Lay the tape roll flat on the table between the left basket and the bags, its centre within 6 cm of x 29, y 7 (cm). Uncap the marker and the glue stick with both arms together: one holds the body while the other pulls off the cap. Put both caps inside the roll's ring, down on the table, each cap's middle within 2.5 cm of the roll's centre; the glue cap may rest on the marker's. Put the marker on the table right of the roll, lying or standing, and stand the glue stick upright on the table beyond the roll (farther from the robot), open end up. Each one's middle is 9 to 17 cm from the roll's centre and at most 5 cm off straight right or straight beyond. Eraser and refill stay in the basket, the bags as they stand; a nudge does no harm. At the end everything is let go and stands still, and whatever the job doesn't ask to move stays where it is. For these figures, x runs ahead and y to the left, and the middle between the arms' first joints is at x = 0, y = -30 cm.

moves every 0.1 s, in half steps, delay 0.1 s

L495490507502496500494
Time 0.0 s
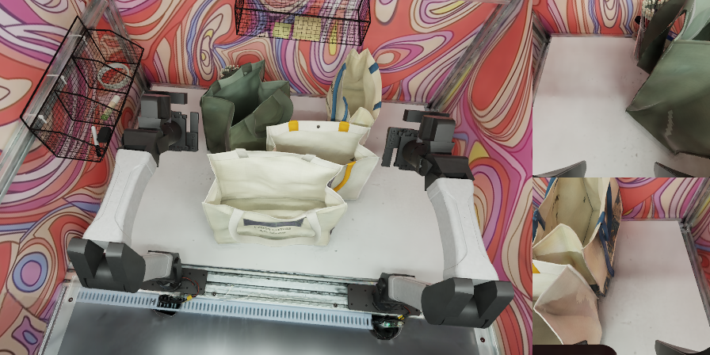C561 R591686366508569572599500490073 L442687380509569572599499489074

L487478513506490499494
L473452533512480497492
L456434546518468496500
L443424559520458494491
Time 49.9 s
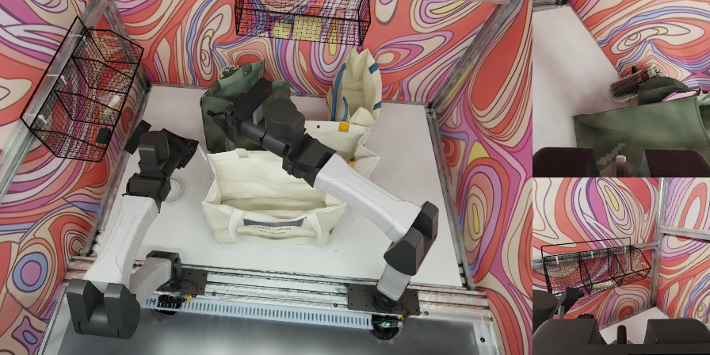C561 R470646369417503556556500583009 L450690379510542590563427527008

L499576490484528528492
L497578490484530528492
L495568492488528525492
L495572492486528525492
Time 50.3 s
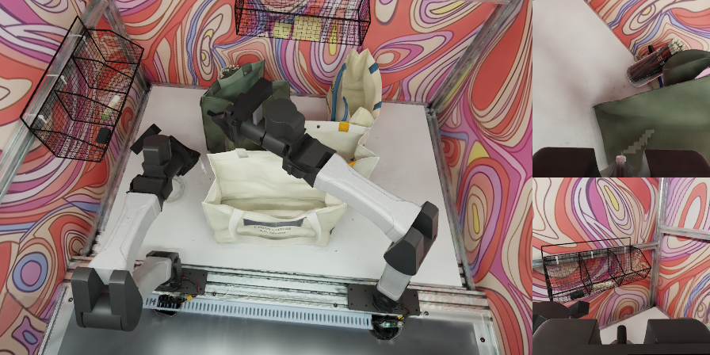C561 R470646369417503556556500583009 L449702377513552584574438527008

L495572494488530527492
L494562497490528523492
L494568497490528523492
L492568503492528523492
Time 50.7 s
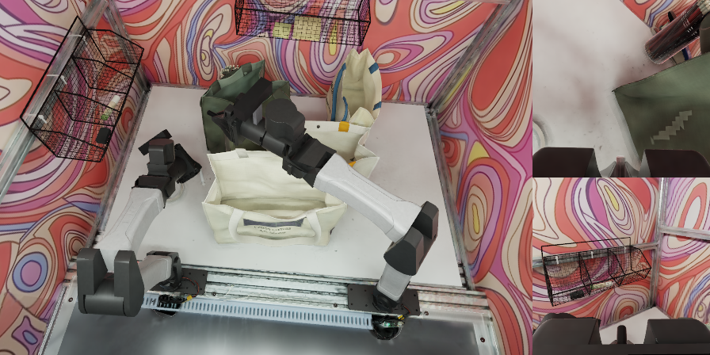C561 R470646369417503556556500583009 L448715374516563576583450524008

L497558506496526520492
L497556510500522518492
L499548516505520516492
L500542520507518513492
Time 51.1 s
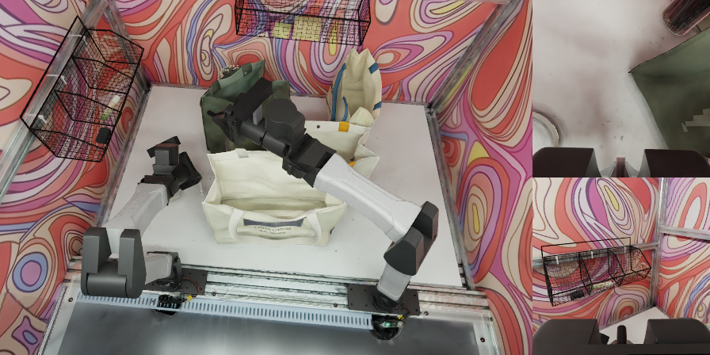C561 R470646369417503556556500583009 L447727371516572567590461521008

L500530522509514509492
L502518526511512507492
L502512528512510505492
L502512526512510505492
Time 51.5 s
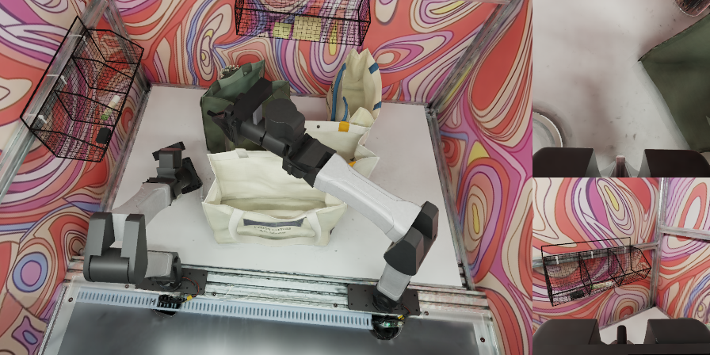C561 R470646369417503556556500583009 L446735371516575564592465518008

L504512522512508505492
L504508522512508503492
L504506524512508503492
L504504524512508503492
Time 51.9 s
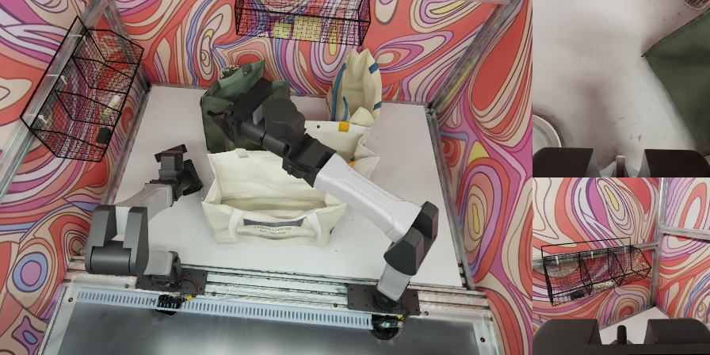C561 R470646369417503556556500583009 L446738371516575564593466516008

L504506522512506503492
L506502520512506501492
L506498520510506501492
L506498520510506501492
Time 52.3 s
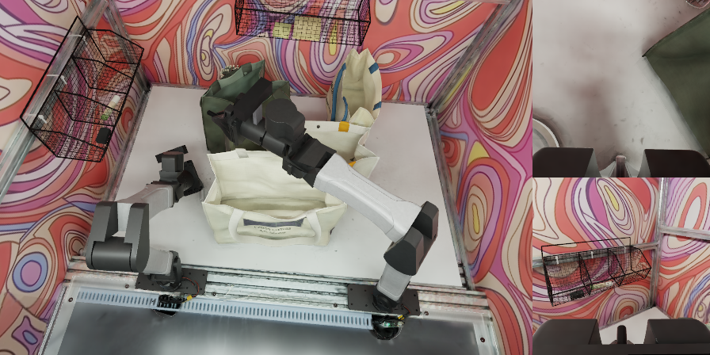C561 R470646369417503556556500583009 L446740372516574565593467515008

L504498518508506501492
L506498518508506501492
L505498516508506501492
L505498516508506501492
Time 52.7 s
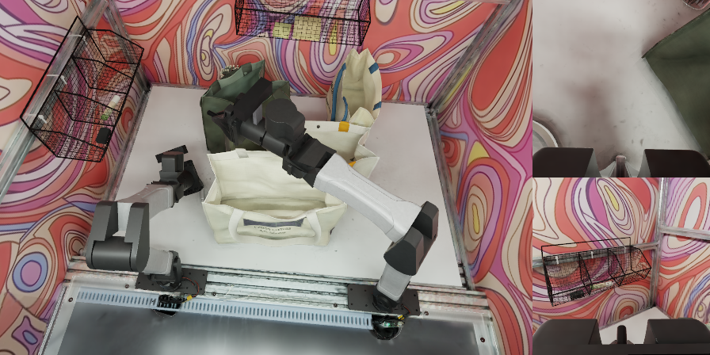C561 R470646369417503556556500583009 L446740372516574565593466515008

L505498516508506501492
L500500500500500500492
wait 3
L500498500500500500516
L500498500500500500516
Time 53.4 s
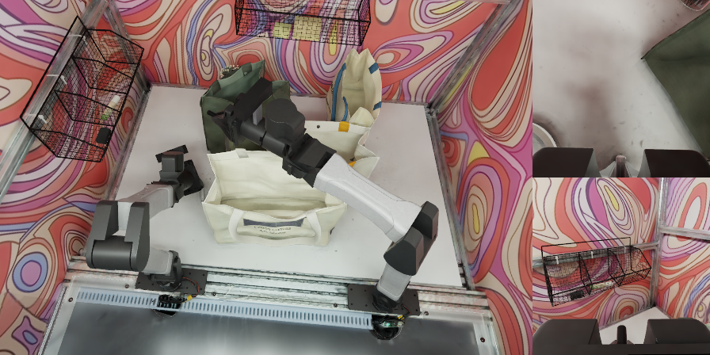C561 R470646369417503556556500583009 L446740373516574566593467515008

L500486500500500500516
L488480497498496504500
L490450495500494500508
L491420495502492496508
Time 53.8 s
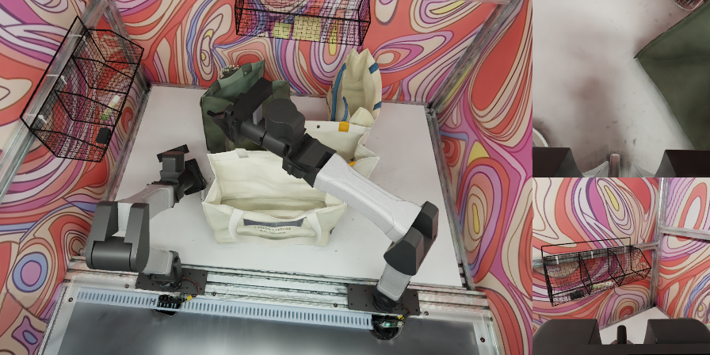C561 R470646369417503556556500583009 L448739372519573565593465513026

L496386498509486483513
L498368502515480471507
L501366494515474461513
L509372485512474453507
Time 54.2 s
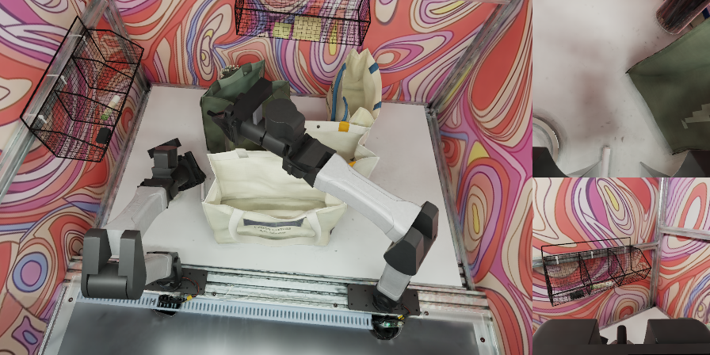C561 R470646369417503556556500583009 L446724372518568571589458517042

L517372482511476449513
L517370482513476447507
L514364481515476446505
L514360479517476446500
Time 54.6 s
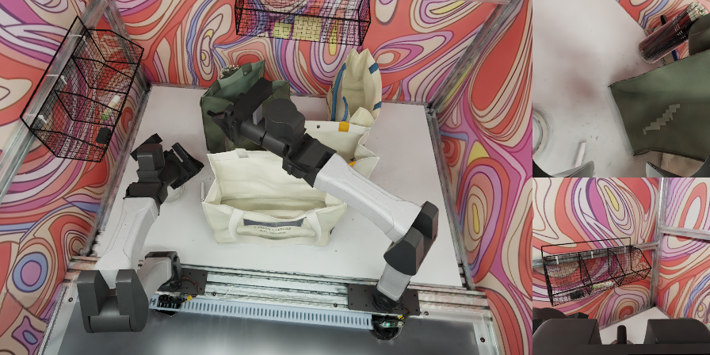C561 R470646369417503556556500583009 L447708369522558579576439524057

L512354477517478446500
L510350473519478448500
L505348471519478448500
L505348467519478448500
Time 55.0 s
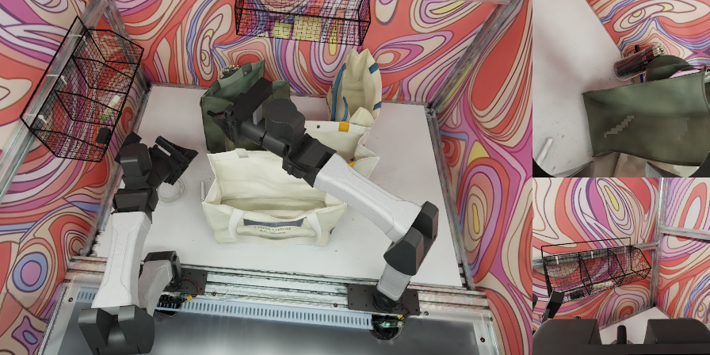C561 R470646369417503556556500583009 L448688367523543587557421524056

L511352467519480446500
L517356466519482446500
L536368471521488446500
L552376475523494448500
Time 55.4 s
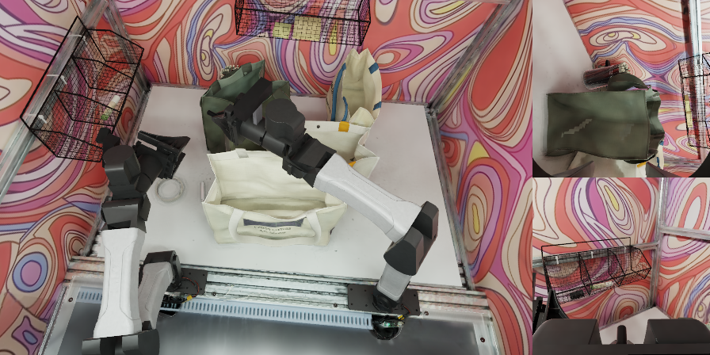C561 R470646369417503556556500583009 L450668363522528594535408519056

L565382482525498448500
L561376490530494449500
L540382496530490457500
L520390500529486463500
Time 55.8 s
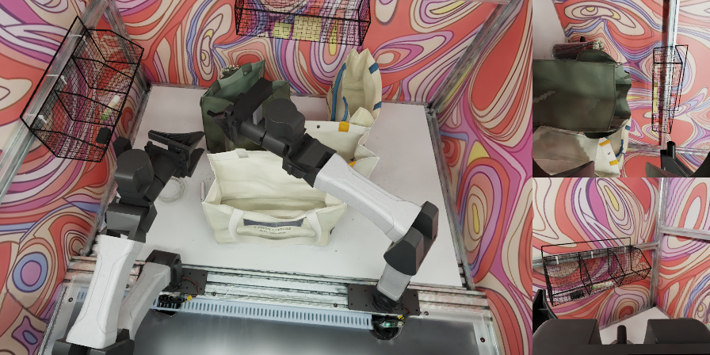C561 R470646369417503556556500583009 L464658360532517593516402513056

L492410505524482472500
L484426503520484480500
L484436499519490484500
L488444495517494488500
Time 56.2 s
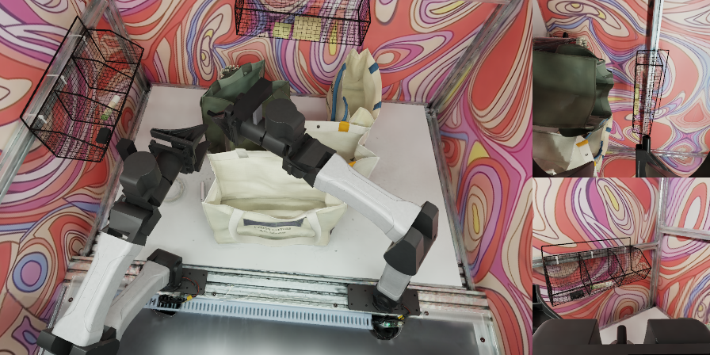C561 R470646369417503556556500583009 L465652361528509596506400508056

L491448493515496491500
L491452493513496491500
L493458495511498493500
L497466494510500495500
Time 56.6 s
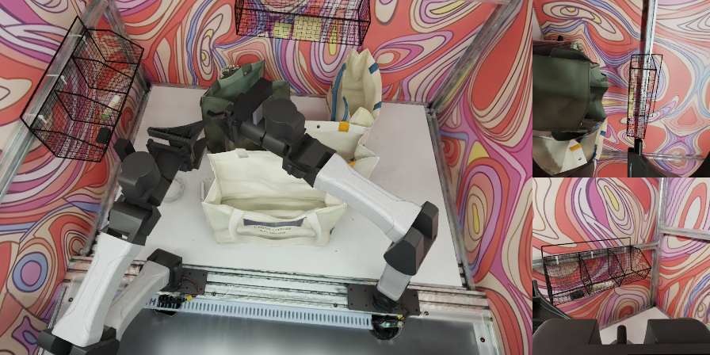C561 R470646369417503556556500583009 L465649361526506596504400505056

L499478494506500497500
L500492496
hold
L502504498
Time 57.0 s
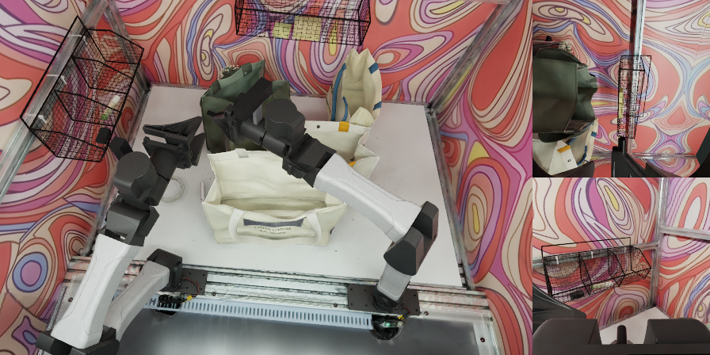C561 R470646369417503556556500583009 L464645361526501597502400501056

L502506500
L502506500
L502506500
L500506500
L500506500
L500506500
L500506500
L500506500
L500506500
L500506500
L500506502
L500506502
L500506502
L503504512
L506502522
L509500531
L512496539
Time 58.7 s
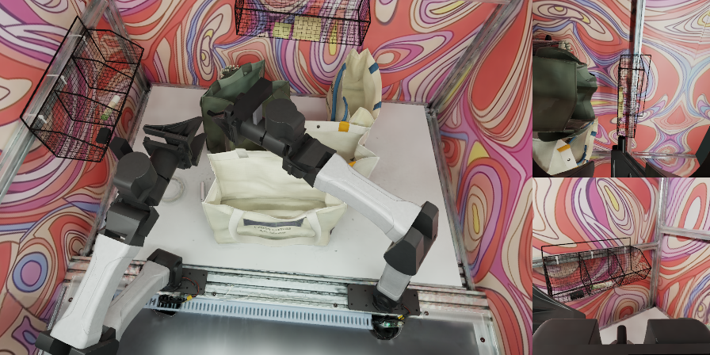C561 R470646369417503556556500583009 L465645361526502597502400501056

L512488539
L509476531508500497500
L506466524512500495500
L506462520512500495500
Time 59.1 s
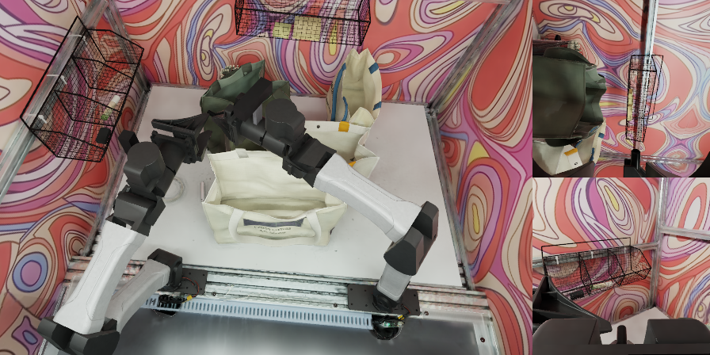C561 R470646369417503556556500583009 L467649366526507596504400506056

L506464522512500495500
L506466524510500495500
L504472522510500495500
L501474516510500495500
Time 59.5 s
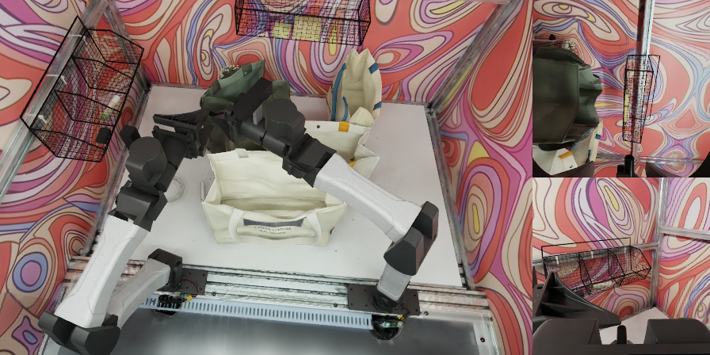C561 R470646369417503556556500583009 L468647369526506596503400505056

L501474510510500495500
L499474506510500495500
L499474506508500497500
L501476506508502497500
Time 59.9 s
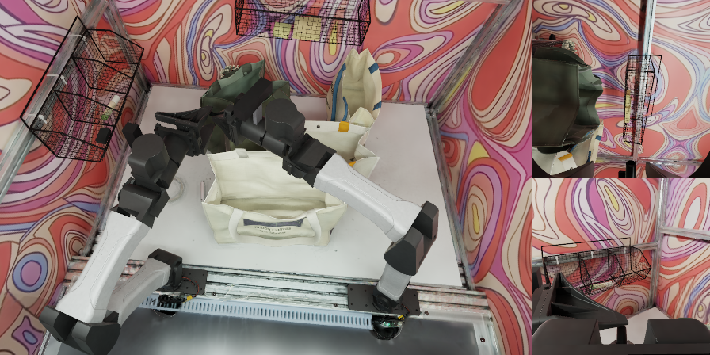C561 R470646369417503556556500583009 L468647370526506596503400505056

L499478506508500497500
L498486504
L502494502
hold
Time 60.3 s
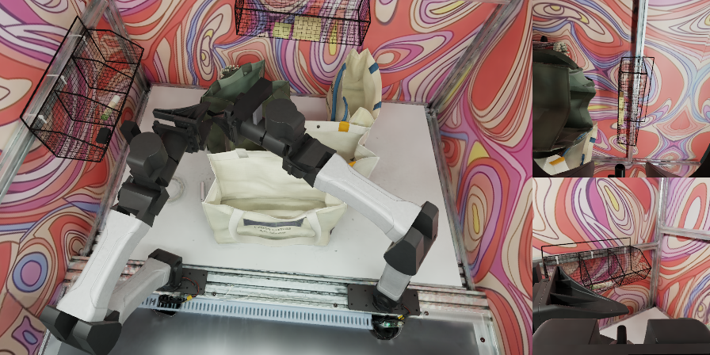C561 R470646369417503556556500583009 L467644371525502597502400501056

hold
L502504500
hold
hold
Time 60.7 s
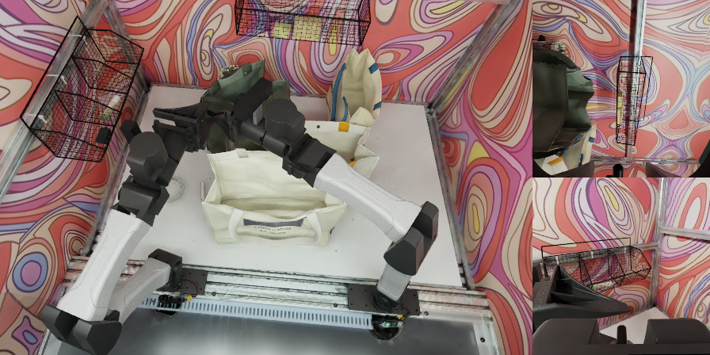C561 R470646369417503556556500583009 L468644371526501597502400501056

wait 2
L500504500498500500460
L500504500498500500460
L500502500498500500460
L500502500498500500479
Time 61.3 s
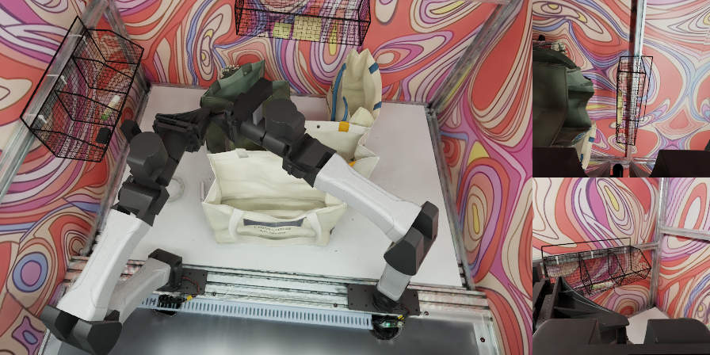C561 R470646369417502556556500583009 L468644371526502597502400501015

R500504500 L500500500500500500490
R500506500 L500500498500500500490
R500506500 L500500498500500500490
R500506500500500498531
R500506500500500498531
R500504500500500498528
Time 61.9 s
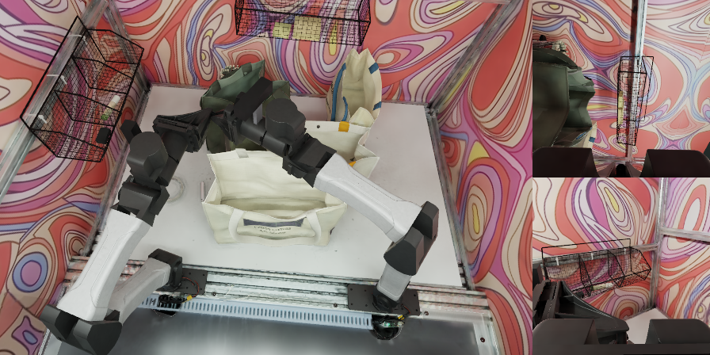C561 R470645370418502557557500582022 L468644371525502597502400501010

R493504491498496500507
R488504483498494500500
R489504485498494500500
R489506485
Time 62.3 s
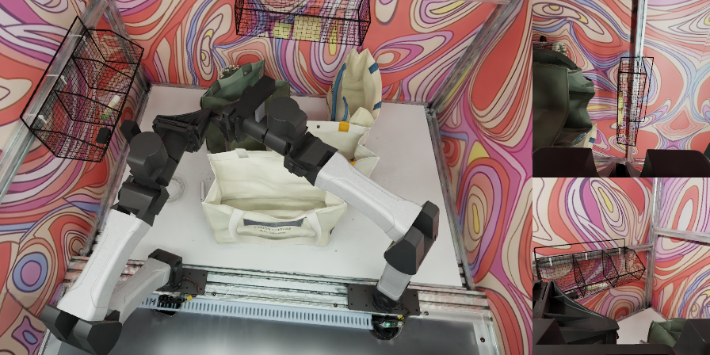C561 R471645371419502559559500581039 L468644371525502597502400501010

R489506487
R491506487
R491504487 L490502505496500500490
R491504487 L483504512492498503490
R491504489 L468522521483496508490
R493506491 L455542534473490512490
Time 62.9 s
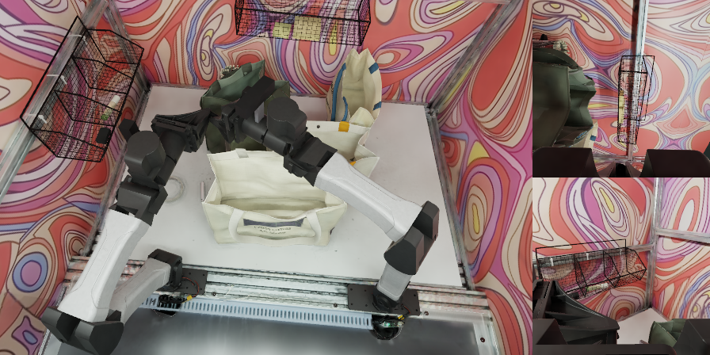C561 R470645370418502557557500582039 L466644371526503597502400502010

R502506504 L457572534463490517490
R518506526500510498500 L468604529456492522490
R521506530500512498500 L480606518458496522490
R521506528500512498500 L475610514458494522490
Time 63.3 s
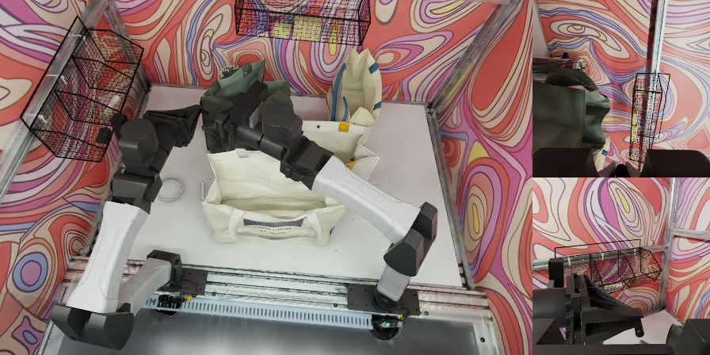C561 R467645365415502552552501585039 L459650377519517597506402516010

R518506524500510498500 L471602513460492524490
R512506517500508498500 L471590513466492521490
R507506509 L469596511464490523490
R502506504 L463600509462488523490
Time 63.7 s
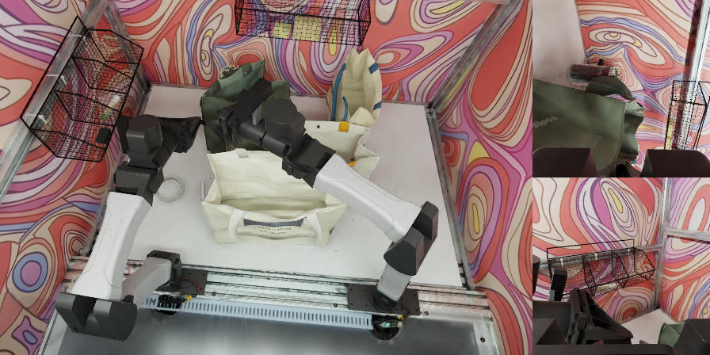C561 R469645368416502555555501584039 L457663378515535592513407533010

R502506502 L463588507466488523490
R500504500 L458594500462486525490
L457596490460486528490
L461582487466486525490
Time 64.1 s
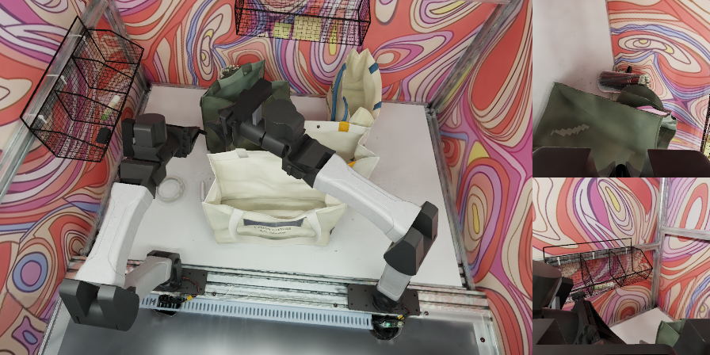C561 R469646369417502556556501583039 L454675379508551586518415549010

L458588482464486525490
L456594476462486525490
L460586477464488523490
L459596474460488526490
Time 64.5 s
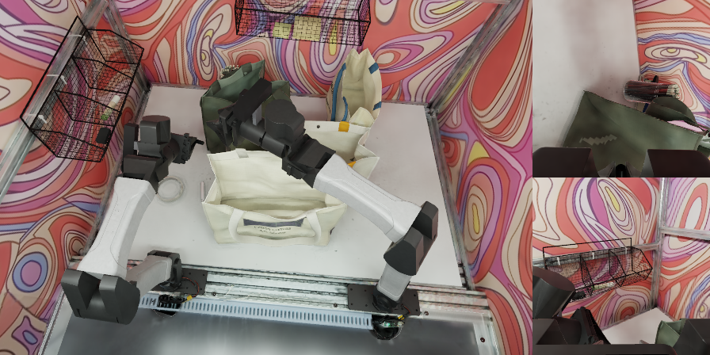C561 R469646369417502556556501583039 L450684377500563578522424561010

L457606470456488528490
L459596470460490526490
L451600466456490526490
L442602463454488526490
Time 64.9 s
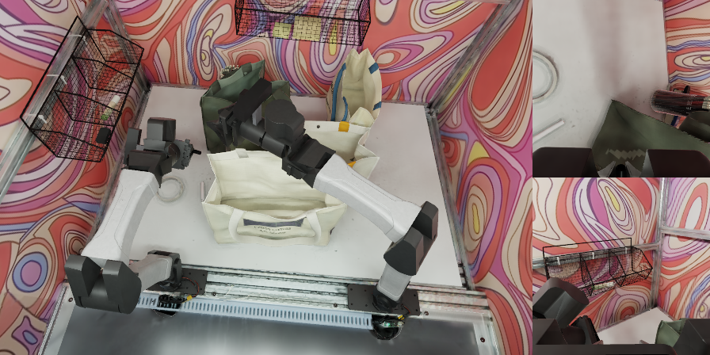C561 R469646369417502556556501583039 L446694375491574567524436573010

L447592465458490524490
L436588462456490524490
L428586460454490524490
L431576464458492522490
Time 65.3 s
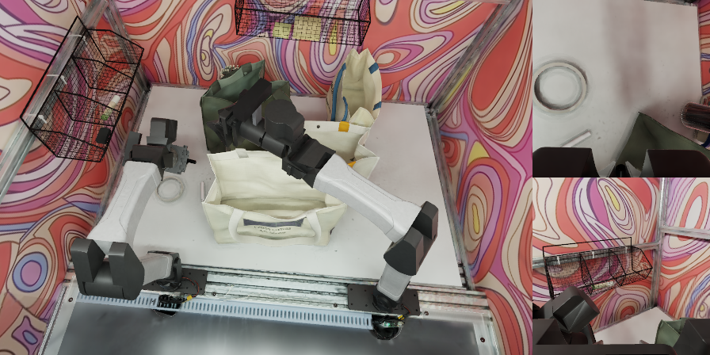C561 R469646369417503556556501583039 L440704373482583553524451584010

L428574462456492522490
L426566462456494522490
L435556468462496521490
L435558472462496521490
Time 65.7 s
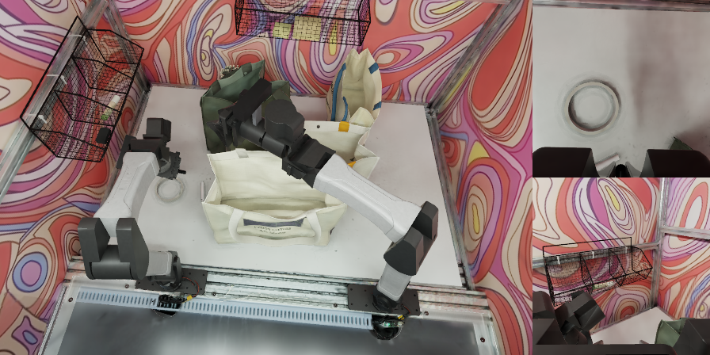C561 R469646369417503556556501583039 L430715369474590535522471593010

L435562474462496521490
L442554477468496519490
L448562479469498517490
L458560482475500516490
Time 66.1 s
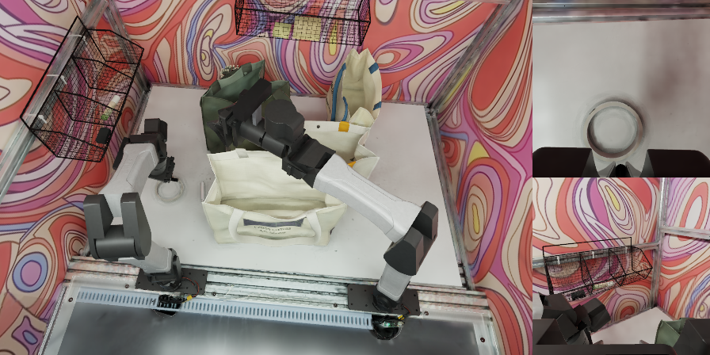C561 R469646369417503556556501583039 L423723367467593519519487597010

L463562485477500514490
L469554489483500514490
L473550490487500513490
L477546490491500511490
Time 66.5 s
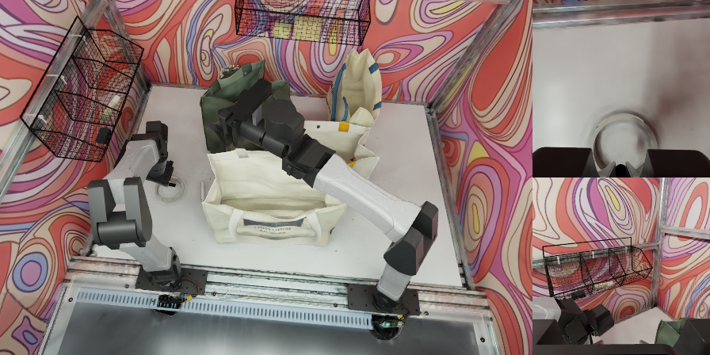C561 R469646369417503556556501583039 L420730366464593510519496598010

L479546490491500509490
L481544490491500509490
L481542490493500509490
L481538490493502509490
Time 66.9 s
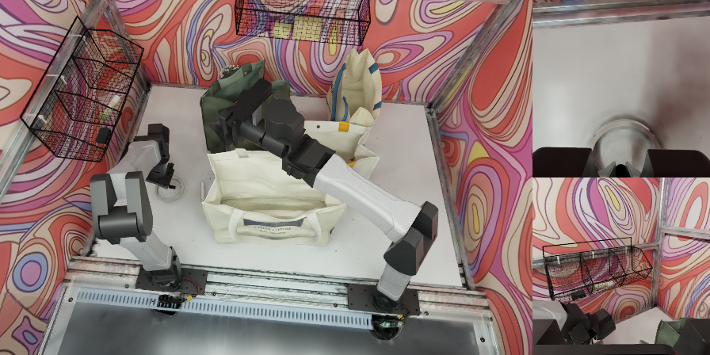C561 R469646369417503556556501583039 L419734366463592508518499598010

L483538487493502509490
L483538489493502507490
L485534487495502507490
L485530487495502507490
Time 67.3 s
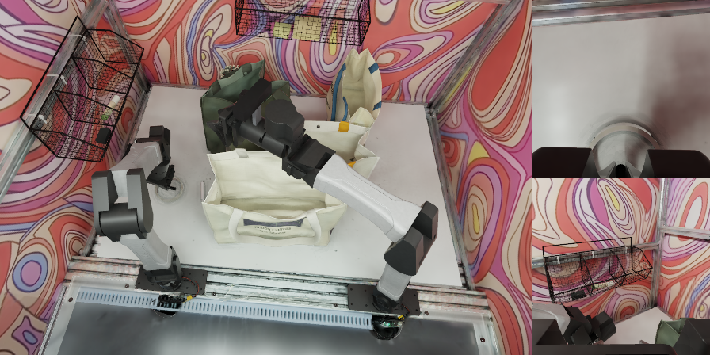C561 R469646369417503556556501583039 L419736366462592508518499598010

L487524487495502507490
L487520489495502507490
L487520487493502507490
L487520485493502507490
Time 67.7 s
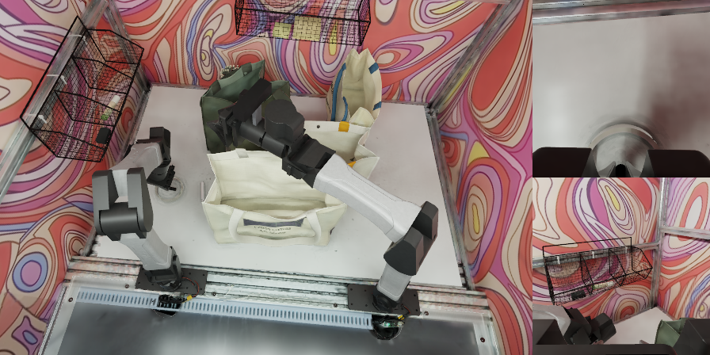C561 R469646369417503556556501583039 L418737366462592508518499598010

L489518487493502507490
L491510489494500505490
L494504497
hold
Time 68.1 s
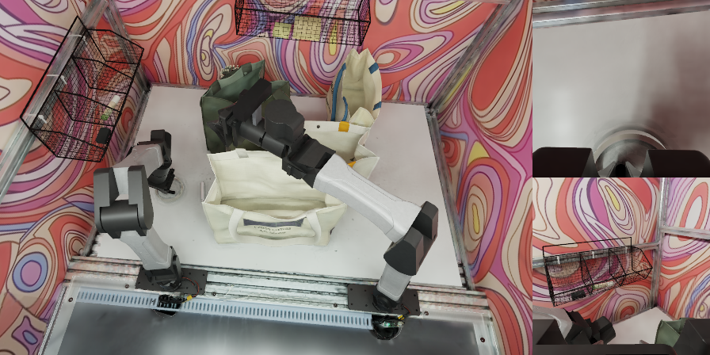C561 R469646369417503556556501583039 L417740365460591505519502598010

hold
hold
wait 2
L502498500500500498515
L502496500500500498515
